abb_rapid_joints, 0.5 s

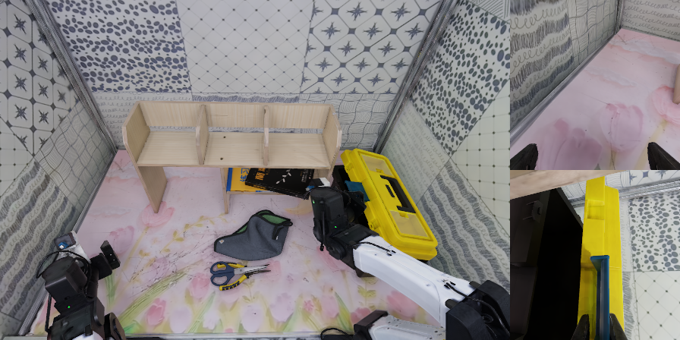R joints 26 67 37 -1 67 -51, 322 -314 215, 71 -67 -22, 5 -26 96, 12. L joints 28 14 6 -14 0 0, 212 418 118, 82 43 -38, 47 -88 1, 88. Camera -117 -17 799, 68 -2 -73, -2 -100 1
T_ROB_R: MoveAbsJ [25.9,67.0,36.7,-0.8,67.2,-51.1], vmax, fine, tool0;
T_ROB_R: g_MoveTo 11.6;
T_ROB_L: MoveAbsJ [28.4,13.8,5.9,-13.8,0.4,0.5], vmax, fine, tool0;
T_ROB_L: g_MoveTo 88.4;

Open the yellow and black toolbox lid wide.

T_ROB_R: MoveAbsJ [0.1,64.2,72.0,-46.4,21.9,-35.5], vmax, fine, tool0;
T_ROB_R: g_MoveTo 0.0;
